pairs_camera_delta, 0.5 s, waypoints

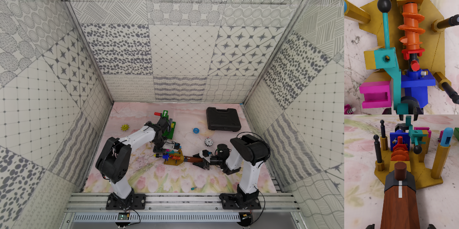R 145 290 883, -96 7 27, 12 -76 63, 43. L -48 227 867, 25 65 72, -20 76 -62, 22. Camera 888, 2 -64 -77

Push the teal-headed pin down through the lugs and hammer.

R: position x=+35 y=-5 z=-35 rotation rx=-3.5 ry=+2.2 rz=-2.9 grip=+1 | L: position x=-10 y=-30 z=-39 rotation rx=+0.1 ry=-0.6 rz=+0.4 grip=+1
